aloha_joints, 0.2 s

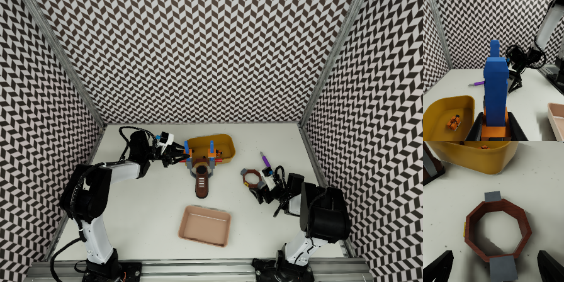R joints -15 96 23 31 -44 -32, 335 -268 32, 67 54 -51, 62 -79 -2, 93. L joints -13 111 61 48 77 4, 380 44 215, -1 -100 0, -100 1 -2, 25. Camera -114 -56 892, 63 0 -77, -1 -100 -1
[-0.234, 1.933, 1.064, 0.832, 1.342, 0.075, 0.27, -0.257, 1.676, 0.393, 0.537, -0.762, -0.555, 1.00]

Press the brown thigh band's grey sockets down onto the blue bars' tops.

[-0.234, 1.933, 1.064, 0.832, 1.342, 0.075, 0.00, -0.293, 1.724, 0.446, 0.431, -0.854, -0.709, 1.00]
